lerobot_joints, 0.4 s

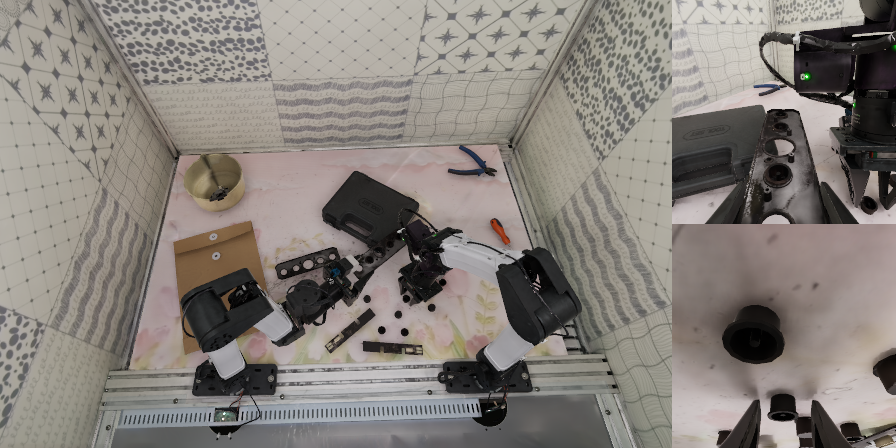R joints 30 94 52 -49 -16 84, 197 -137 21, -18 24 -96, -82 -57 1, 35. L joints -56 99 17 78 -6 4, 237 -10 129, 64 -76 -6, -76 -64 -5, 49. Camera -139 38 977, 51 2 -86, -1 -100 -2
{"right_j1.pos": 29.7, "right_j2.pos": 94.4, "right_j3.pos": 51.7, "right_j4.pos": -48.7, "right_j5.pos": -16.5, "right_j6.pos": 83.8, "right_grip.pos": 38, "left_j1.pos": -56.0, "left_j2.pos": 98.8, "left_j3.pos": 17.2, "left_j4.pos": 78.3, "left_j5.pos": -6.1, "left_j6.pos": 4.3, "left_grip.pos": 53}

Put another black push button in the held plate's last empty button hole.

{"right_j1.pos": 29.8, "right_j2.pos": 94.6, "right_j3.pos": 51.7, "right_j4.pos": -48.2, "right_j5.pos": -16.5, "right_j6.pos": 83.9, "right_grip.pos": 33, "left_j1.pos": -56.0, "left_j2.pos": 98.8, "left_j3.pos": 17.2, "left_j4.pos": 78.3, "left_j5.pos": -6.1, "left_j6.pos": 4.3, "left_grip.pos": 27}
